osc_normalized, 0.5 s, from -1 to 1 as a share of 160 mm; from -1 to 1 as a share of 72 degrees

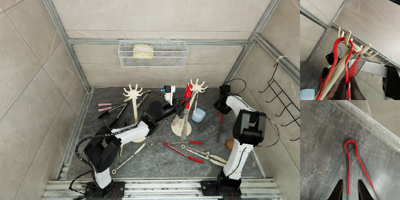R 462 -443 73, 27 -37 -89, -79 -61 1, 25. L 334 -115 349, 41 -88 24, -80 -22 56, 8. Camera -115 85 886, 64 -2 -77, -1 -100 1

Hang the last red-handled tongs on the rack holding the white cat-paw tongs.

[0.000, 0.000, 0.000, 0.000, 0.000, 0.000, 0.47, -0.002, 0.000, 0.001, 0.001, 0.000, -0.002, 1.00]
